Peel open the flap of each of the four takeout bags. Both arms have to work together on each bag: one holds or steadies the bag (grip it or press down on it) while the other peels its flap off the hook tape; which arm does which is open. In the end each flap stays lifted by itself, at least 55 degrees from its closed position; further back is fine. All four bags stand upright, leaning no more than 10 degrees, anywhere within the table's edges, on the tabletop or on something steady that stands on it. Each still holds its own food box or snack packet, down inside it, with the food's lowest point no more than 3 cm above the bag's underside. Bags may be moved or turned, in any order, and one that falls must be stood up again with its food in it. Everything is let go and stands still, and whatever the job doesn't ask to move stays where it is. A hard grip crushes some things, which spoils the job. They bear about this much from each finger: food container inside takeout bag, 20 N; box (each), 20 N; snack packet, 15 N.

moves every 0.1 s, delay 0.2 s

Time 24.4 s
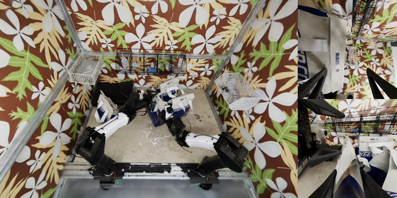C552 R525669364461501592592499539056 L517651376580514558508401512094

R499506499 L501419491512502492500
R499507499 L501420490514502491500
R500510499497500498490 L501424490516502490500
R500512500497500497490 L501429490517502489500
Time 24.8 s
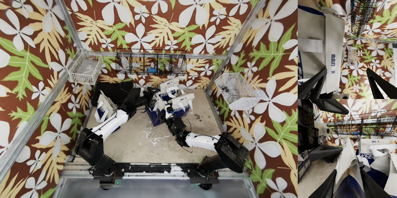C552 R525667364460498592592500540056 L517648376580520557512402518094

R500513500497500497490 L501429490518502488500
R501512500497500497490 L501427490519502488500
R501511500497500497490 L501427490519502488500
R501511500497500497490 L501428490519502488500
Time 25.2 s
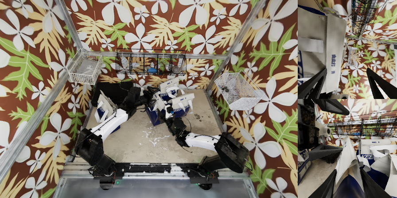C552 R524667364460498592592500540056 L516649376579522557513403520095

R501513500497501497490 L499410490519502488500
R501517501496501495490 L500418492518502489500
R503513502497502496490 L497424494513502493500
R512497508500506501490 L497495504497500502500
